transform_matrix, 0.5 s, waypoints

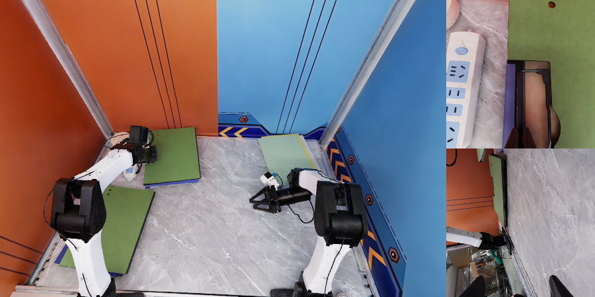R 297 -176 105, -5 94 -35, 1 -35 -94, 55. L 537 273 106, 60 10 -79, 14 -99 -2, 6. Camera -56 -40 835, 65 -2 -76, -2 -100 1
right matrix: 0.999 0.011 -0.048 0.297 0.048 -0.349 0.936 -0.176 -0.006 -0.937 -0.349 0.105; gripper: 0.055
left matrix: 0.787 0.141 0.601 0.537 0.099 -0.990 0.104 0.273 0.609 -0.022 -0.793 0.106; gripper: 0.006

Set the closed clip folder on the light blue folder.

right matrix: 0.999 0.011 -0.051 0.297 0.052 -0.341 0.939 -0.176 -0.007 -0.940 -0.341 0.105; gripper: 0.056
left matrix: 0.799 0.077 0.597 0.577 0.053 -0.997 0.058 0.288 0.600 -0.015 -0.800 0.074; gripper: 0.000
